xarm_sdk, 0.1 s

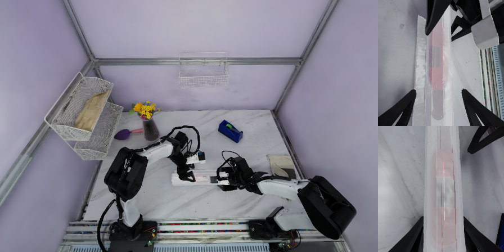R 228 -98 30, 35 53 -78, 91 2 42, 64. L 240 41 73, -24 -55 -80, -96 -1 29, 83. Camera -128 65 882, 64 -1 -77, -1 -100 0
right.set_servo_cartesian([228.3, -98.0, 30.2, 151.4, -28.0, 105.5])
right.set_gripper_position(585)
left.set_servo_cartesian([240.2, 41.3, 72.8, 160.4, -31.7, -79.0])
left.set_gripper_position(757)

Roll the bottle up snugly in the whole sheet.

right.set_servo_cartesian([229.1, -93.6, 37.2, 150.8, -29.8, 106.4])
right.set_gripper_position(562)
left.set_servo_cartesian([240.7, 42.2, 74.6, 161.2, -31.9, -80.0])
left.set_gripper_position(761)
